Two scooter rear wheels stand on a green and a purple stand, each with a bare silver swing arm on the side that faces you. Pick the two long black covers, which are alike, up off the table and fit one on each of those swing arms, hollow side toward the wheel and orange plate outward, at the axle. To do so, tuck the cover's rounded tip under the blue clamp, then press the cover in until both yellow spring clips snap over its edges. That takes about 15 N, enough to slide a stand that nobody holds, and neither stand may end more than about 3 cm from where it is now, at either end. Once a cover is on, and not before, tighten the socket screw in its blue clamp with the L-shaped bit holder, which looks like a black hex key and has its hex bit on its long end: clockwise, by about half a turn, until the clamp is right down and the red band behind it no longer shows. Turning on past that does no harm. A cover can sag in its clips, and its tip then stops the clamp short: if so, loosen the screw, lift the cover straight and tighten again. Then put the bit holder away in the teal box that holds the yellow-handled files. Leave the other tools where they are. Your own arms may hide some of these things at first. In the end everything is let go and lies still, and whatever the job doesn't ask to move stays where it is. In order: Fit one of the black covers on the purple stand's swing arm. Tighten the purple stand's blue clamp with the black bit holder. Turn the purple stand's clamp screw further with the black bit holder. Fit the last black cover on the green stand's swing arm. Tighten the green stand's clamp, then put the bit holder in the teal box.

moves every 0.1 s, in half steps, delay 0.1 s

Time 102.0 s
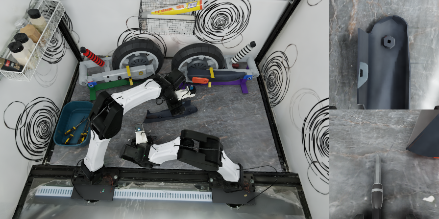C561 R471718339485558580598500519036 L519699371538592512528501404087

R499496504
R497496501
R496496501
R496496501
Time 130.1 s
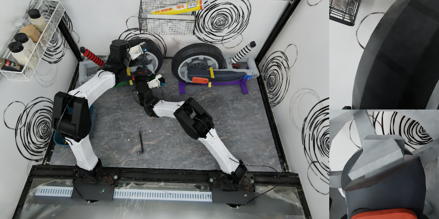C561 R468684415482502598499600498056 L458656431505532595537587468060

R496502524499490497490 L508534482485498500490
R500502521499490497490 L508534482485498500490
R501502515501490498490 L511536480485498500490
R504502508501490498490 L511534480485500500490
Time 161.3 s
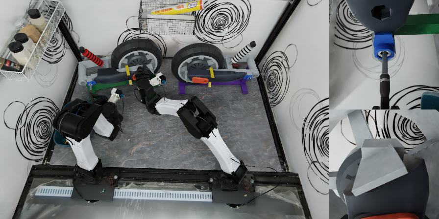C561 R469684416477508597502600492056 L411684380428499570497600499010

L505498470501498490491
L507498473501496492491
L507500471501494492491
L505500470498494493491
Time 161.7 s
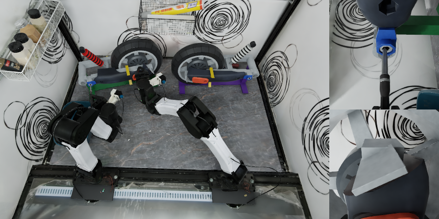C561 R469684416477508597502600492056 L412683378430501572502600501010

L502504469496492494491
L500506473495492496491
L499510477492492499491
L498510480491492501491
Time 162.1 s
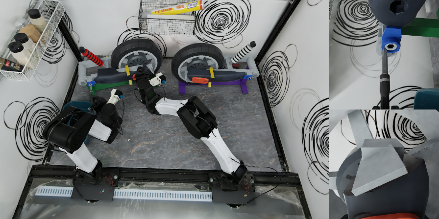C561 R469684416477508597502600492056 L413682376431502572507600504010

L496508480491492503491
L495506482492492504491
L497504482492492504491
L497504484492492504491
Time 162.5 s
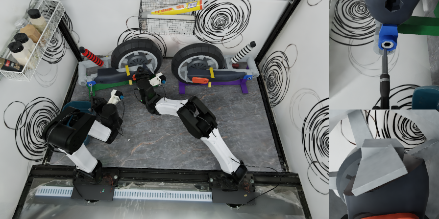C561 R469684416477508597502600492056 L413683375430503572507600503010

L497502489495494503491
L496504492
L499504497
hold
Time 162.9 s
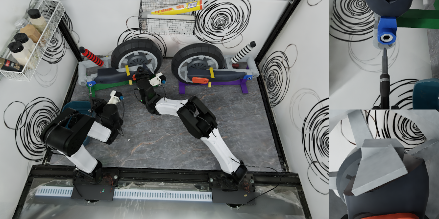C561 R469684416477508597502600492056 L413683373428504569506600501010

hold
hold
hold
R499498502500500500533 L492506491503502490491
R500498500498500499533 L483510482506504481491
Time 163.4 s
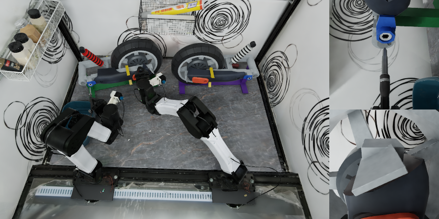C561 R469684416477508597502600492058 L413683373428504569506600501010

R500498500498500499528 L469516471510506470491
L461520471513506460491
R499492497 L457528478512506456491
R500490494 L461536483509508452491
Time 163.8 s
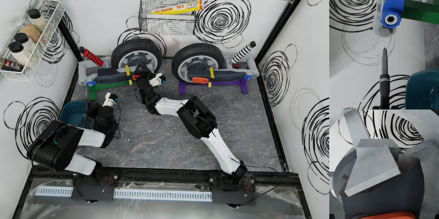C561 R469685416477510597503600491087 L408683368429509570520598508010

R503486484 L465542491506510449491
R506484475 L468542494504510447491
R510470461 L472542495503510446491
R510450451506500508500 L476542496501510446491
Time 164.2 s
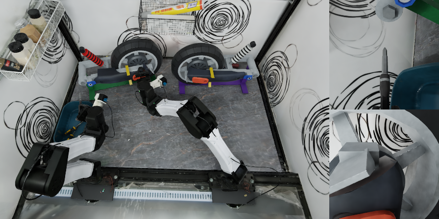C561 R470688414478512597506599489088 L400686366434520572543589515010

R514444437506500506500 L480540496501510444491
R519438428506498506500 L482534498501510444491
R538436433503498499500 L487524500503510444491
R555432440501496492500 L491514503507510446491
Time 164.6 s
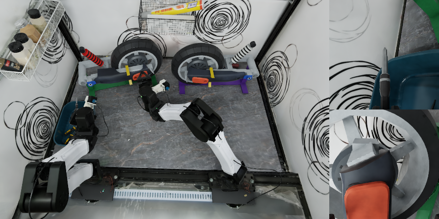C561 R474687404478515596509599487088 L394691363441536572565575516010

R546438460502496492500 L499504508507510458491
R552450468499494483500 L501500509507510460491
R561468473495492475500 L501498509508508461491
R569482476491492470500 L496492507510506463491
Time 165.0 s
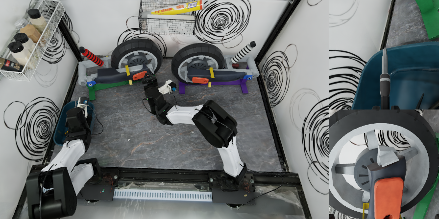C561 R482680397477517596515598486088 L392695361450547573579559517010

R573476475491490470500 L494488506510506463491
R570474472491488468500 L496486505510506463491
R567482469490486467500 L496482505511506466491
R569484468490486467500 L498482506512506464491
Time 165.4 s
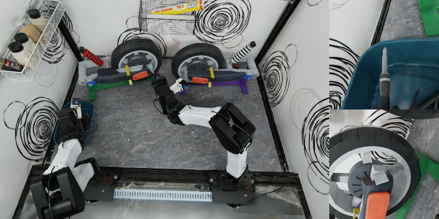C561 R496677393479525595530594482088 L389696359458554573588543520010

R572488466488484465500 L497484503510506463491
R570492466488484465500 L497482503512506464491
R570490464488484465500 L499482504512506464491
R571494462486484464500 L501486503510508463491
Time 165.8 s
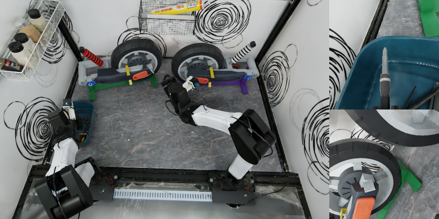C561 R509674389480533592545587478088 L387696357466559574594526523010

R572498460486484464500 L499486502509508465491
R575498461486484464500 L501486504508508469491
R576498459486484464500 L504484506509508473491
R574500459486484464500 L504482506510508476491
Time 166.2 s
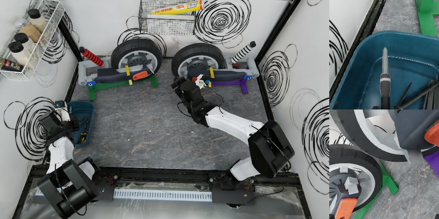C561 R522672385483541590559577476088 L385697355475562574597510524009

R573500456486484464500 L502480507509508484491
R573502454484484463500 L501480509507508490491
R575504455484484463500 L502480513506508496491
R575506455484484463500 L500480513507506498491
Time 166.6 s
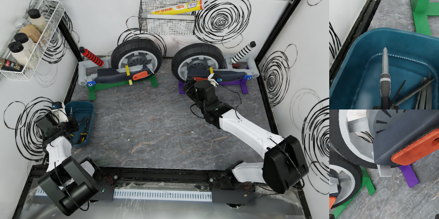C561 R535670380487548587572565475088 L386697355481563575597501523009

R576506453484482465500 L498480512506504500491
R574506452484482465500 L498480512506504500491
R575504450484482465500 L497480510506504500491
R573504450484482465500 L498486508
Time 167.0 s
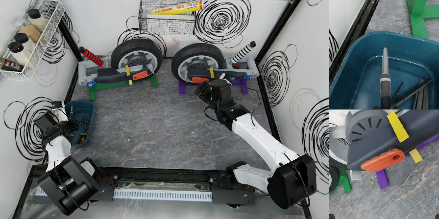C561 R550669374493555583582550474088 L386696356483562576598500522010

R571506449484482465500 L499494502
R570504451484482465500 L500500500
R568502451484482465500
R568498451484482465500
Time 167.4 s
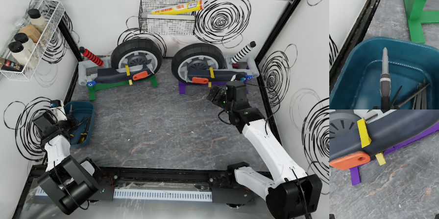C561 R564668368501561579590533474088 L386695356484561578598499521010

R565492454486480466500
R558486458488480471500
R545482466493482475500
R532478472496482480500
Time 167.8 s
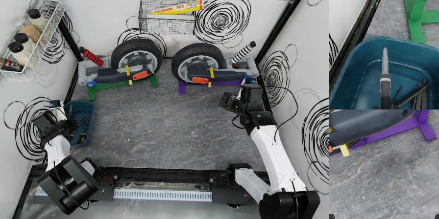C561 R578670361509567574595515474088 L386695356484561578598499521010

R516478484498484487500
R513478487499486489500
R509476490503488490500
R511476491502490492500
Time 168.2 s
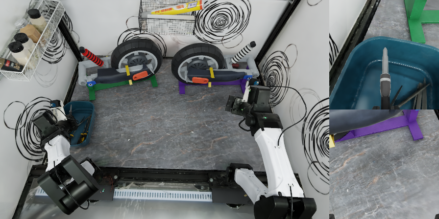C561 R583670357512569571597506478088 L386695356484561578598499521010

R509474492504490493500
R508476494504492495500
R506474496506492496500
R508474496506492496500
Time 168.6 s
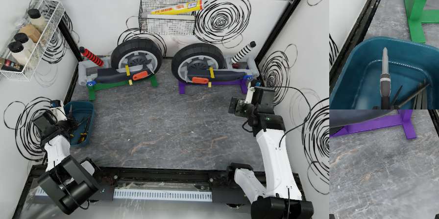C561 R586669355514570570598501479088 L386695356484561578598499521009

R505472497505492497500
R500474500507492498500
R492474504508494501500
R490476505508494502500
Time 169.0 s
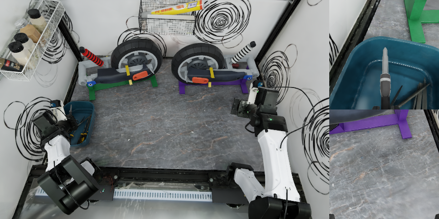C561 R588669354515570569598498480088 L386695356484561578598499521009

R491478503508496502500
R490478505508494502500
R492480504506496502500
R494484504506496502500
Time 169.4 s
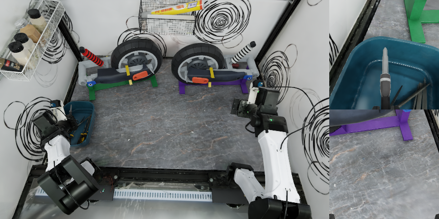C561 R587668354514569571598499482088 L386695356484561578598499521009

R497492503
hold
hold
hold
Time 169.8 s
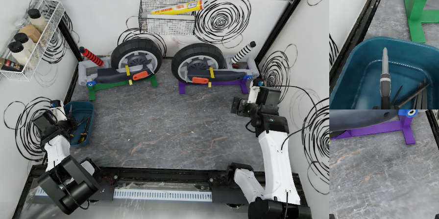C561 R586666355512568572599500483088 L386695356484561578598499521009

hold
L499520502
L499536504
L497558503
L499568502
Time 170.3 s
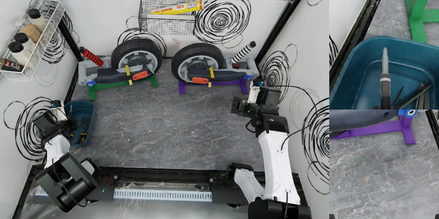C561 R587666355512568572599500483088 L385698357484561577598499521009

L497556503
L494538506504500506491
L491522508508500509491
L494520506506500506491
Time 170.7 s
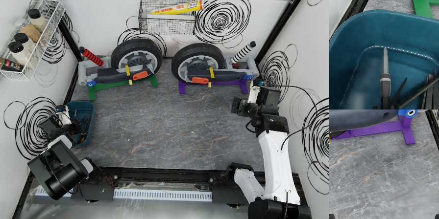C561 R587666355512568572599500483088 L386708357485563576598497521009

L497520503504500506491
L500516500
L501516498
L501518496
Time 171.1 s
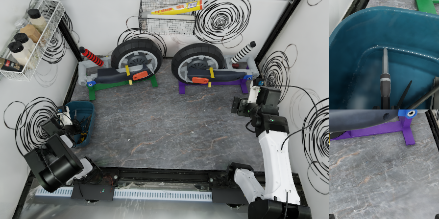C561 R587666355512568573599500483088 L385710358484562577598499521009

L503524497
L504522495
L504518495
L504510495501498503521
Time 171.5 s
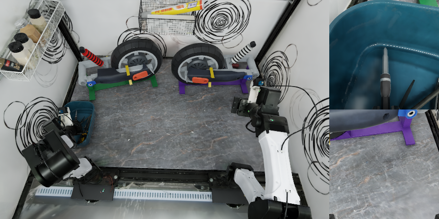C561 R587666355512568573599500483088 L385713358484562577598499521009

L504508495502498501521
L504510493500498500517
L507514490
L510518489
